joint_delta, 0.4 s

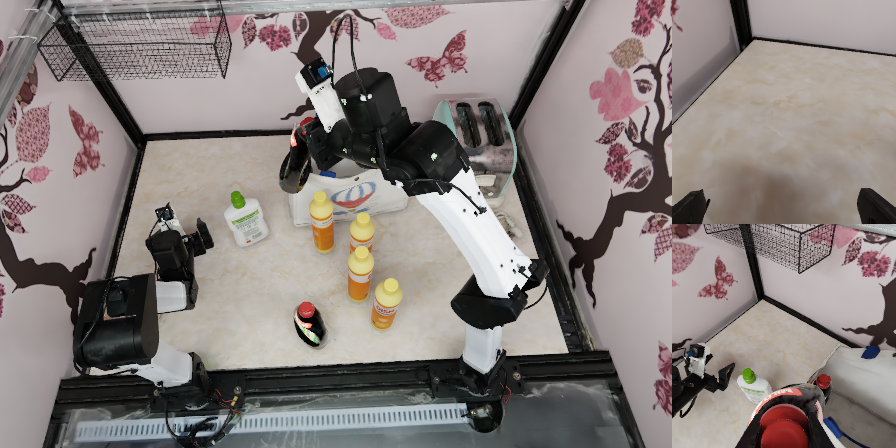R joints 46 107 145 -66 4 5, 336 24 461, 66 59 -46, 65 -76 -6, 24. L joints 7 91 20 47 -10 -4, 377 375 84, 88 27 -38, 29 -96 -2, 89. Camera -136 -8 962, 50 -1 -87, -4 -100 -2

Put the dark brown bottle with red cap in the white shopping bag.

R338577528547350331476 L500500500500500500501
